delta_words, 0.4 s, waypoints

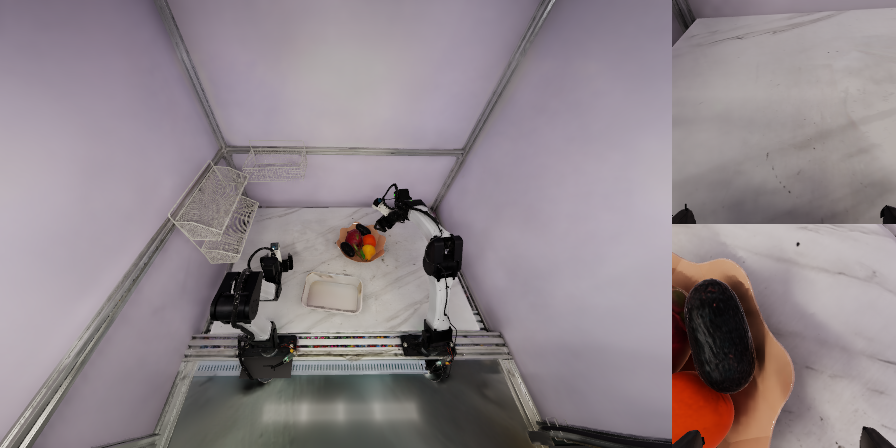R 240 760 652, -40 84 37, 67 -1 75, 79. L -263 830 495, -14 42 90, 99 8 11, 93. Camera 890, 1 77 64, 100 -2 0

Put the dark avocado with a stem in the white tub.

R left 27 down 1 near 9 tipnear 8 ccw 13 tipleft 3 close 5
